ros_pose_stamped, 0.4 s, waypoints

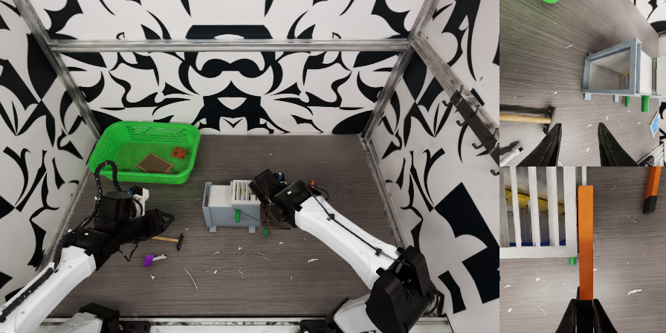R 269 -144 155, 35 -2 -94, -3 -100 1, 13. L 274 176 136, 55 -48 -69, 7 -79 61, 34. Camera -108 -57 884, 62 -1 -79, -1 -100 1
right_pose: {position: {x: 0.2689, y: -0.1439, z: 0.1553}, orientation: {x: 0.984, y: -0.013, z: 0.178, w: 0.008}}
right_gripper: {position: 0.0132}
left_pose: {position: {x: 0.2736, y: 0.1761, z: 0.1355}, orientation: {x: 0.910, y: 0.125, z: 0.260, w: 0.298}}
left_gripper: {position: 0.0340}

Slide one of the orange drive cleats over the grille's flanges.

right_pose: {position: {x: 0.2841, y: -0.1434, z: 0.1572}, orientation: {x: 0.983, y: -0.013, z: 0.185, w: 0.005}}
right_gripper: {position: 0.0108}
left_pose: {position: {x: 0.2734, y: 0.1759, z: 0.1355}, orientation: {x: 0.910, y: 0.124, z: 0.258, w: 0.299}}
left_gripper: {position: 0.0342}
